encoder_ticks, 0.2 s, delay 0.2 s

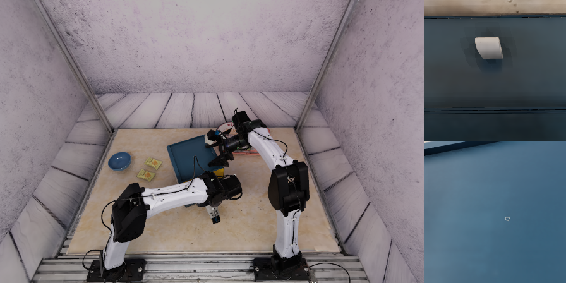R joints 17 115 106 -64 -58 -72, 376 -44 235, -8 85 -51, 99 12 4, 86. L joints -65 119 98 -67 -35 94, 268 -16 119, 54 23 -81, -39 92 1, 49. Camera -126 -58 892, 66 0 -75, 0 -100 -1
2243,3361,3258,1321,1393,1231,86,1311,3403,3164,1284,1645,3118,49

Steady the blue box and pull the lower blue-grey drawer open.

2242,3386,3249,1302,1432,1239,86,1308,3402,3161,1288,1655,3120,43
